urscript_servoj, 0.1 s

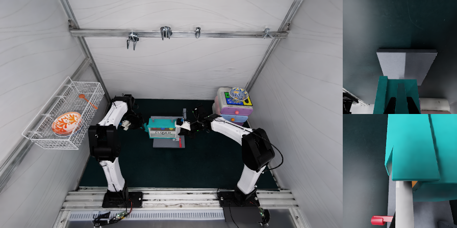R joints 29 105 76 -32 -40 -49, 329 -2 138, 2 75 -67, 100 -3 1, 4. L joints -2 111 97 -76 24 -91, 365 227 144, -1 -41 -91, 100 -1 -1, 10. Camera -125 64 865, 64 -2 -76, -1 -100 1
servoj([0.5013, 1.8375, 1.3336, -0.5507, -0.6992, -0.8637]) # right
rq_move(242) # right
servoj([-0.0393, 1.9338, 1.6992, -1.3316, 0.4217, -1.5855]) # left
rq_move(226) # left

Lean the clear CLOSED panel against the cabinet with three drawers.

servoj([0.4168, 1.7895, 1.2860, -0.6284, -0.7401, -0.9745]) # right
rq_move(255) # right
servoj([-0.0371, 1.9342, 1.6966, -1.3377, 0.4325, -1.5956]) # left
rq_move(255) # left
